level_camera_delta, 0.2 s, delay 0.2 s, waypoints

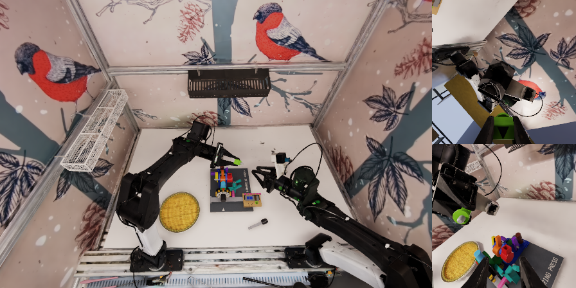R 156 649 396, -74 18 64, 66 38 65, 30. L 68 610 415, 94 25 -21, 32 -62 72, 20. Camera 883, -1 77 64, 100 1 0

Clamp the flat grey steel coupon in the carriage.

R515505495506478479499 L520527496510496525480
